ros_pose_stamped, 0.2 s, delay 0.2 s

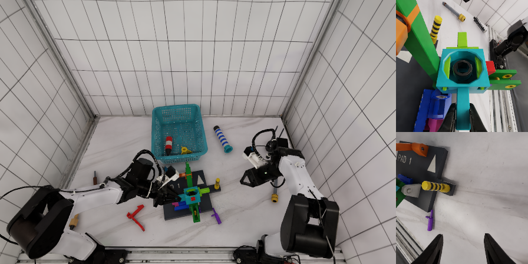R 267 -263 126, 16 50 -85, 49 -79 -37, 50. L 198 18 108, -9 -88 -47, -85 -18 49, 14. Camera -123 -60 886, 65 0 -76, 0 -100 0
right_pose: {position: {x: 0.2668, y: -0.2632, z: 0.1255}, orientation: {x: -0.936, y: -0.226, z: -0.140, w: 0.231}}
right_gripper: {position: 0.0502}
left_pose: {position: {x: 0.1977, y: 0.0179, z: 0.1075}, orientation: {x: 0.735, y: -0.439, z: 0.219, w: 0.468}}
left_gripper: {position: 0.0138}

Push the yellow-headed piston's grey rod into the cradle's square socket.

right_pose: {position: {x: 0.2561, y: -0.3230, z: 0.0983}, orientation: {x: -0.974, y: -0.080, z: -0.180, w: 0.107}}
right_gripper: {position: 0.0511}
left_gripper: {position: 0.0000}
